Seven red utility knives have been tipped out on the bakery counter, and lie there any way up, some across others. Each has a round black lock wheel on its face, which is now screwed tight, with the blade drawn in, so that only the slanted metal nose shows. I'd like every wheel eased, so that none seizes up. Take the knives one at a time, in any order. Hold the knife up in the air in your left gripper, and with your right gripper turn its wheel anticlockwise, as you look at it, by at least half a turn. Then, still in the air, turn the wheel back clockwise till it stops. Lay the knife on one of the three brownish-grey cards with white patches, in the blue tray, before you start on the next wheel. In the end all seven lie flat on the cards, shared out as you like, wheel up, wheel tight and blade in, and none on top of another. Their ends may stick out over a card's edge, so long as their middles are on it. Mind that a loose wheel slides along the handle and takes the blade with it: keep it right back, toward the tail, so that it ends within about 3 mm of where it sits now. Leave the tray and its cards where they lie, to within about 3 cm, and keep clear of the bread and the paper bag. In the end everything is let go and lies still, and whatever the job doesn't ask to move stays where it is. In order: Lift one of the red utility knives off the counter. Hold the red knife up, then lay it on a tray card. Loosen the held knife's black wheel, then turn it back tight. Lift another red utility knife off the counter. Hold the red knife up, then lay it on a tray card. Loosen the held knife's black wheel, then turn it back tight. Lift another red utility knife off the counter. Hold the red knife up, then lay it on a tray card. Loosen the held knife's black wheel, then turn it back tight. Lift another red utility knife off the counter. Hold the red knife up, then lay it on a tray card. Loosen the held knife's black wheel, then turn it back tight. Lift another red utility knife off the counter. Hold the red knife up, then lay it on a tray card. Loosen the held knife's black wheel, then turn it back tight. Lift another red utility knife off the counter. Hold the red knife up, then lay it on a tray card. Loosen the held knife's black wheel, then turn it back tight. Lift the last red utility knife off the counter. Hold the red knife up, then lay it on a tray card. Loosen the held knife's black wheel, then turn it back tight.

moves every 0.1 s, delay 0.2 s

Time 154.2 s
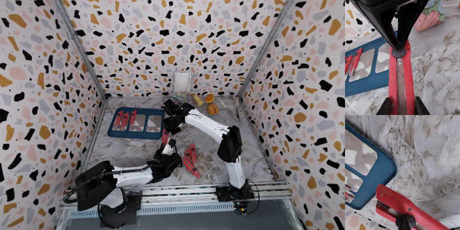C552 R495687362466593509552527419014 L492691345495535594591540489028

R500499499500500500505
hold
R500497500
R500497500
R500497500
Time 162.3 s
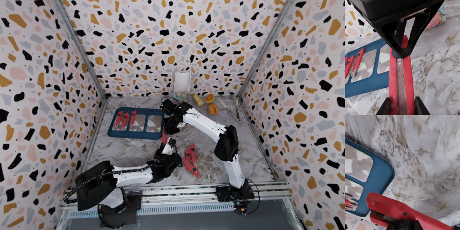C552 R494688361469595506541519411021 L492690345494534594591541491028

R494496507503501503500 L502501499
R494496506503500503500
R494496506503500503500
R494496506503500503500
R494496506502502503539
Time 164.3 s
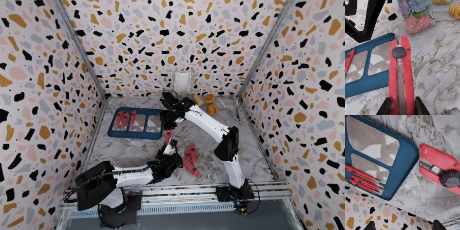C552 R491675368457589517527531409060 L494691346501537593593534485028

R568509486491493489500 L459505534502493487490
R551507478491491490500 L473499525503495489490
R536505471497477489500 L474499524503496490490
R526505466502463487500 L471502526502496491490
R523505463506453485500 L462508531501495492490
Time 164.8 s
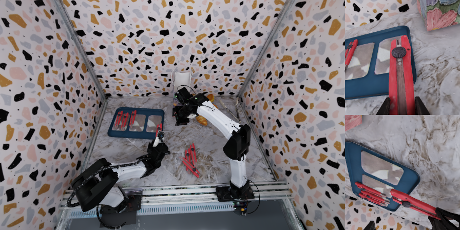C552 R508677376460590519527531409060 L482695357500539592597522490028

R523504464504460486500 L467509524501495495490
R523504464505457485500 L471510522500497496490
R524504464506454485500 L470508525501498496490
R524504464509448484500 L463509531501497495490
R524504464505458485500 L468505525502496496490
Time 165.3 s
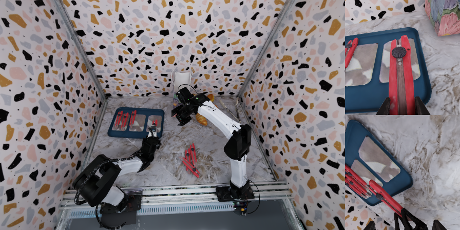C552 R508677376460590519564542435060 L472698367502541591599513492028

R528510462500468485500 L473501526503498496490
R532515460495477485500 L473497530504498496490
R536520459493481484500 L466498537504497495490
R533516461492485486500 L470496530504496497490
R536519461493485485500 L472495529504498497490
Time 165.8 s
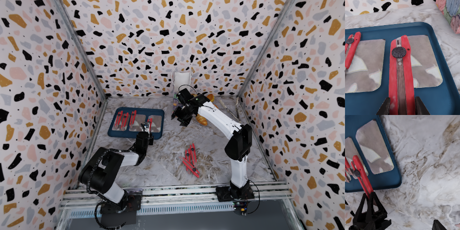C552 R510680374462591516584542464060 L461704376502544590599508493028

R539522460493485484500 L471496531504498497490
R544526458493484482500 L465499536504498497490
R539519462493486484500 L467498529504497498490
R538516465493487485500 L469498527503498499490
R537514466493487485500 L469498530503499499490
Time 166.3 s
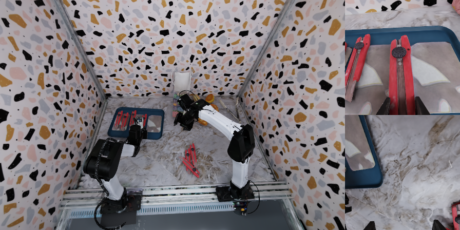C552 R515688370469594513590534474060 L450707387503545589600504495028

R539516463492487485500 L464500536503498499490
R537513464491489486500 L466501527502497500490
R539516463490488485500 L477509513502497501490
R542519462490486484500 L487515504
R547524459490485482500 L489517503502497501490
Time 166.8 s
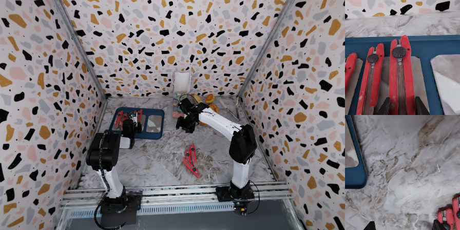C552 R518693369473595513594529481060 L442708397505544590600502494028

R548526458490484481500 L488515502502496501490
R542517462490486484500 L488505502503496501490
R540514463490487485500 L487502502504496501490
R539512464490487485500 L487502502504496501490
R541515461489487485500 L487504501503496501490
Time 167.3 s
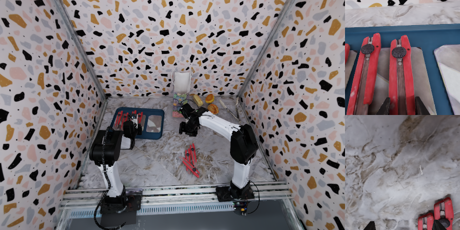C552 R524701366481597512597520491060 L443714397506545589600502492028

R537510462489489486500 L487504500502495501490
R536508462488490487500 L487503500502495501490
R535506463489490487500 L486502500503495501490
R536507462488490487500 L486503500502495501490
R537508461488491486500 L486503500502495501490
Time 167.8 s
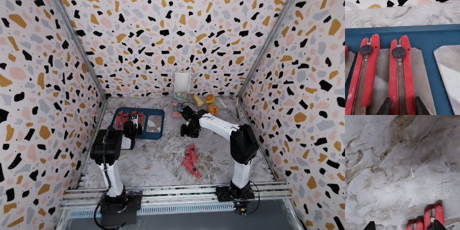C552 R528706365485598511599516497060 L443715397507544589600502491028

R536507462488491487500 L486503499502495501490
R536507462487491487500 L486503499502495501490
R535505462487491487500 L486503499502495501490
R534503463487492488500 L486503499502495501490
R533502462487493488500 L486503499501495501490
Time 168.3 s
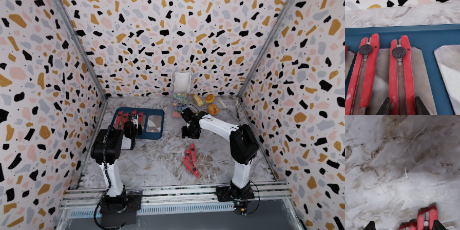C552 R530708365488599511599512501060 L443715397507544590600502491028

R532502462487494489500 L486502498501495501490
R531501462487494489500 L487502498501495501490
R531501462487494489500 L488502498501496501490
R531500463487494489500 L489502499501496501490
R529500465487495489500 L491501500501497500490
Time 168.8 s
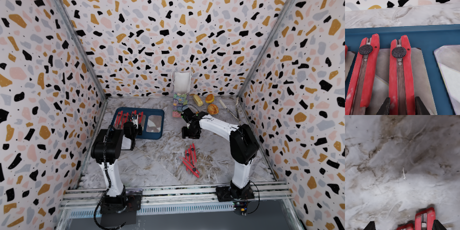C552 R531709364489599511599511503060 L442716397506543590600502492028

R525501469488497490500 L495500500
R521503472488498491500
R517504476489499492500
R513503481491500494500
R510502485493501495500
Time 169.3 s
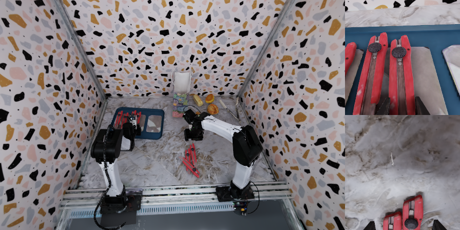C552 R535708359493600506600506507060 L440716397503542591600503495028

R508501489495501497500
R505501492496501498500
R502501496
R501501498
hold
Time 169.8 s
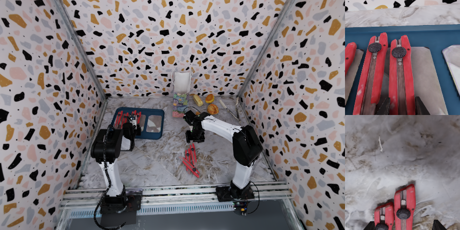C552 R538709356497600500600503507060 L440716397503542591600503495028

hold
hold
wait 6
R499504501497500500488 L501500500499500500514
R499508502494500500488 L501500500499500500507
R498514502489500499493 L500500500499500500506
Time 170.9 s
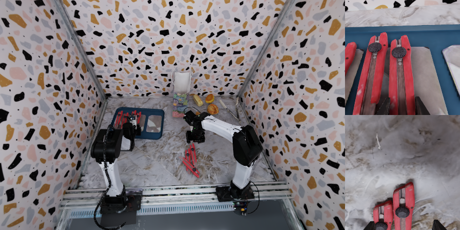C552 R538709355497600500600503506056 L440716397503542590600503495028

R498518503485499498500
R497522500488498499500 L500493500
R498523495492497499500 L500486500
R499516493496497500500 L500485500
R499514495497497500500 L500479501
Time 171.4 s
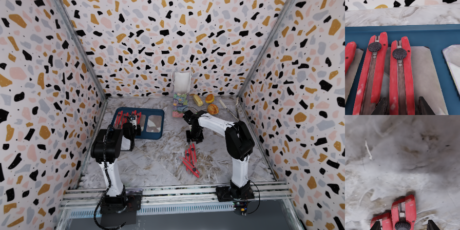C552 R538715357498599488600502503049 L440716397503543590600503495035

R498512496498497500500 L500477502
R498511497498497500500 L500477502
R499512496498497499500 L500477503
R499512496498497499500 L500478504
R499512496498497499500 L500479504
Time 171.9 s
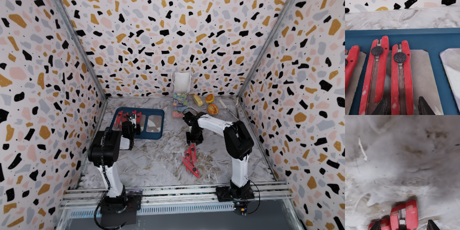C552 R538717356497599488600503504049 L440711396503544590600503495035

R499511496497497499500 L500479504
R499511496497497499500 L501478504
R499510496497497498500 L501480504
R499509496498497499500 L500482504
R499508496498497499500 L501485504
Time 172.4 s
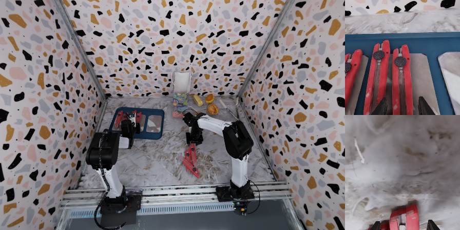C552 R538719356497599488600503504049 L440708396503545589600503495035

R499507496498498499500 L501486504
R499506496498497499500 L501485504
R499506496498497499500 L501485504
R500506496498498499500 L500486504503500500500
R501505497 L500491503
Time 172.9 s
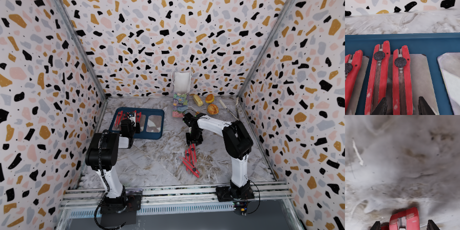C552 R538720356497599487600503504049 L440707396503545589600503495035

R500502498 L501497501
hold
hold
hold
R499500500500500500460 L508496489500499500528
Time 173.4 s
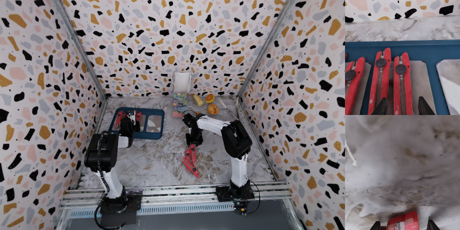C552 R538721356498599486600503505049 L440705397503543590600503495035

R500500500500500499460 L516492478500499501528
R500500500500500499468 L523490466500500501515
R500500500500500500468 L527495460
R500500500500500500468 L525500459
L522503459497498501500
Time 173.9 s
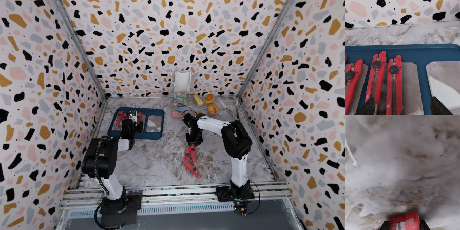C552 R538721355498599486600503505033 L446698390504540592600503494062

L522503459496498502500
L520504459496498503500
R500491500 L519504459496497502500
R500482500 L518507458496495501500
R500474500 L518509458495494500500
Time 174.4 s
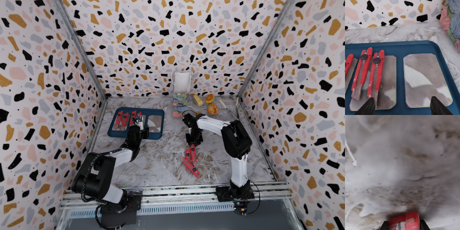C552 R538721355498599486600503505033 L458692376506538592600504492062

R492469500 L517511458495493499500
R486466497 L514511459495492498500
R482466494 L513512459495491497500
R477463493 L512513459496491498500
R474461494 L511513459496491500500
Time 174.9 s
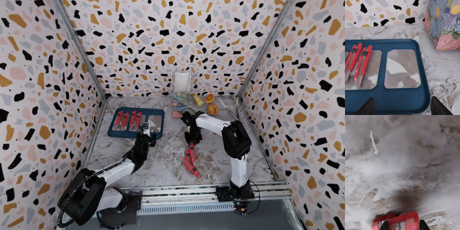C552 R534714355499599485600502508033 L471687362507536593600499493062

R472459494500503500490 L509514459496490501500
R470466499499506504490 L508513460496491505500
R471473502498509507490 L507511461497491508500
R471477507499511510490 L507506464499492510500
R467477513500511513490 L507501468500493513500
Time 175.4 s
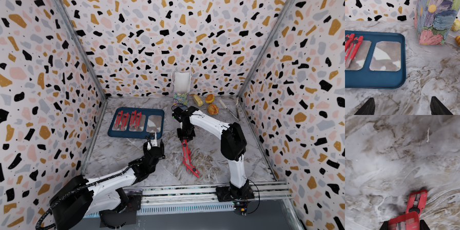C552 R521702355495599488600506508033 L482686346506537593600496495062

R463477517501511515490 L505501470501495517500
R459477519501511517490 L504504471501496521500
R470482513501508513490 L497509481500496519500
R468481515502507514490 L494510484500496521500
R464479518502507515490 L494509485501497522500
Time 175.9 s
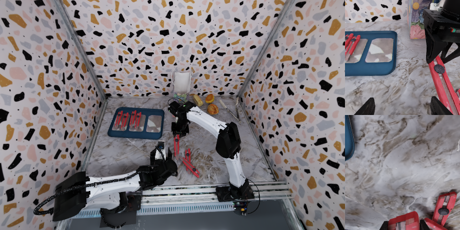C552 R509697360480597490598520496033 L492682333505535593600504493062

R457475524503508518490 L499506481501500524500
R466479518502506515490 L497507486501500521500
R479484510502504511490 L496506485502500524500
R488487505501503507490 L498506483502501529500
R491487505502502506490 L497510500502502525500
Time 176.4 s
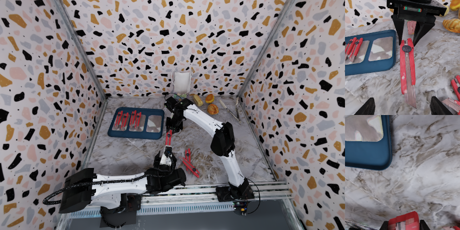C552 R499693365468594493595531491033 L494681328501536593598519492062

R492487505502502506490 L490515520503500520500
R492487505502501506490 L483519534503498515500
R493488505502501505490 L488518529502500512500
R495490505502501504490 L497515523501502509500
R497494503502501503490 L501515519500503507500
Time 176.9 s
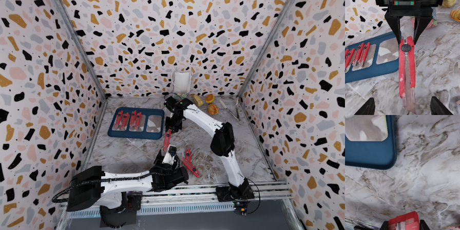C552 R497692365465593493593534489033 L493684333495534594594534493062

R500497502 L499517517499503508500
R501498501 L498521514498502509500
R503498499 L497522511498502509500
R503499498 L497522509498502509500
R503498498 L495522508498502508500
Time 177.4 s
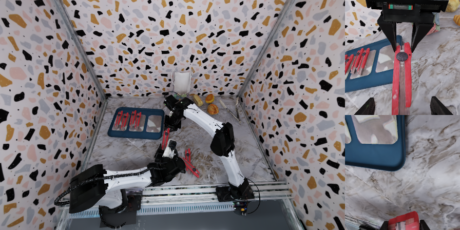C552 R496691367462593495592537489033 L495684340496532595594533492062

R502496498 L495522508497501508500
R501494499 L495522508497501508500
R500494500 L495522506497501508500
R500496500 L495520503497501508500
L495520500497501508500
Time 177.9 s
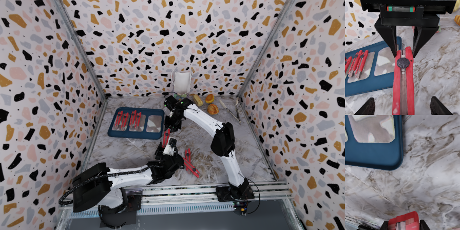C552 R496691366463593494592537489033 L495685344497532595594533492062

L494521499497501508500
L493521499497500508500
L493521499497500508500
L494517499497500507500
L496509500498500504500
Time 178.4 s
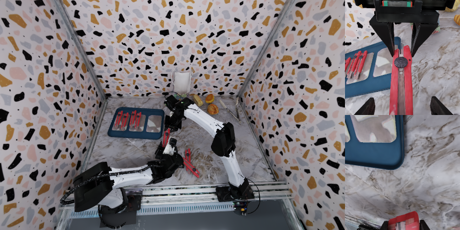C552 R496691366463593494592537489033 L494688344497533594593536491062

L498503500
L499502500
L499502499
L499502499
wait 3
L499501500500500501460
L498500500500500501460
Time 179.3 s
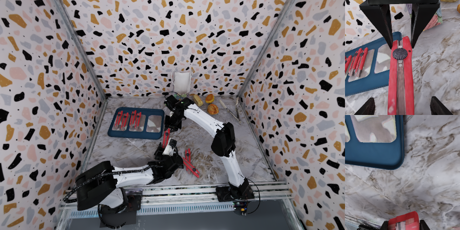C552 R496691366463593494592537489033 L493690344496534594592539490062

L498500500500500501460
L499499500500500500473
L499499500500500500473
L499499500500500500473
R500500501500500500514
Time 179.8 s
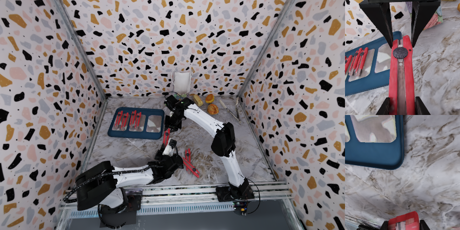C552 R496691366463593494592537489033 L493690344495534594591539490028

R500500501500500500511
R500500500500500500510
L500497501
L501495501
L501495501
L501495501
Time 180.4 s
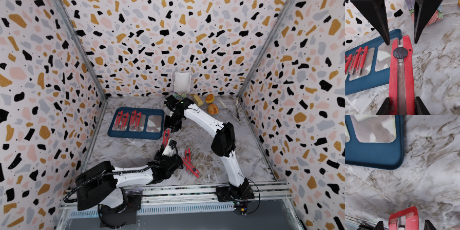C552 R496690366463593494592537489043 L492691344495536593591541489028

L502495501
R502492497 L501495501
R504484495501501499500 L501495501
R503482488505505498500 L501495501
R502484484507508498500 L501496501
R500489481508510497500 L501497501
R497496486508510497500 L501498501
R498505497506508497500
R501511504497523498500
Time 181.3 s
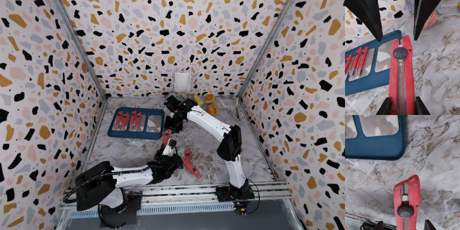C552 R496682359462593503592538486043 L493690344496535594591540489028

R502511507489537500500
R502510505483549502500
R502510503480555503500
R501513503484544502500
R501515503488532500500
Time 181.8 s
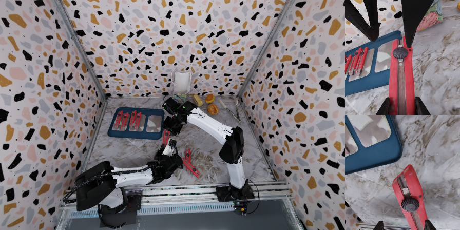C552 R495682358463593507578535448043 L493690344496535594591540490028

R500517504493522499500
R500518504495517499500
R500521504495514498500
R501519503496511498500
R501516503498507498500
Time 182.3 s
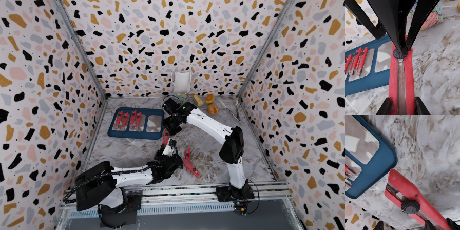C552 R494684359463593507557529423043 L493690344496535594591540490028

R501517502499504497500
R502515502499502497500
R502514502500502497500
R503514501499501496500
R502513501499501496500
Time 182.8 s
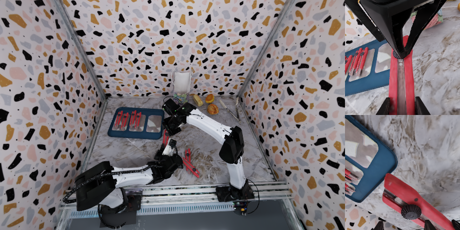C552 R494685360462592508553529420043 L493690344496534594591539490028

R501509501
R501509500
R500509500
R500507499
R500504499
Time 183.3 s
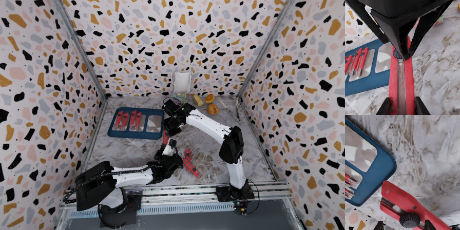C552 R495687360465593509553527420043 L493690344495534594591539490028

hold
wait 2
R501500497500500500495
R502501496500500500495
R502501496500500500493
R502500497500500501493
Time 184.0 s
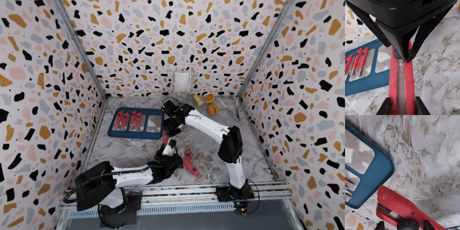C552 R495688360466594508553526419039 L493690344495535594591540490028

R501497498501500501493 L501498500
R501497498501500501493 L502497500
R502496498501500501493 L502497500
R501496498501500501493 L502497500
R501495499501500501493 L502497500
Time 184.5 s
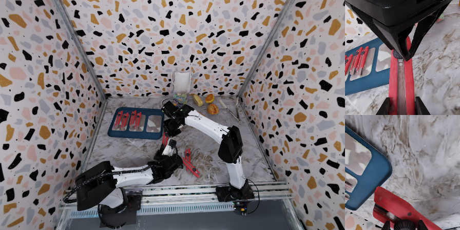C552 R495689359466594507553525419027 L492691344495535593591541490028

R500495500501500501493 L502497500
R500496500501500501493 L501497501
R500496499500500501495 L501497501
R500497499500500501495 L501498501
R499497499500499501506
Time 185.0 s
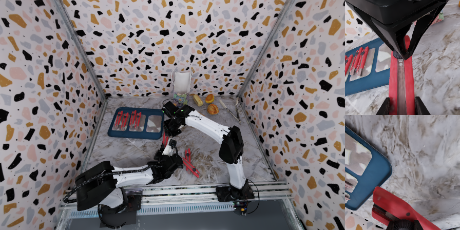C552 R495689359466594508553526419021 L493690344495535594591541490028

R499497499
R499498499
R499498499
R500498500
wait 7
R499499500508478498500
R499499500516456496500
R499499500523438494500
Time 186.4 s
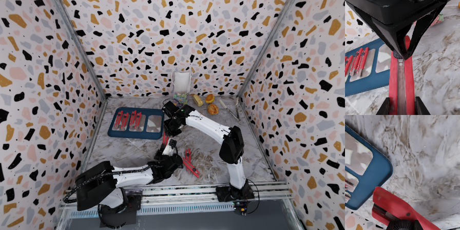C552 R495689359466594509556527422021 L493690344495535594591541490028

R500499501527428493500
R499499501529424493500
R500499501529421492500
R500500502530421492500
R500500502530420492500
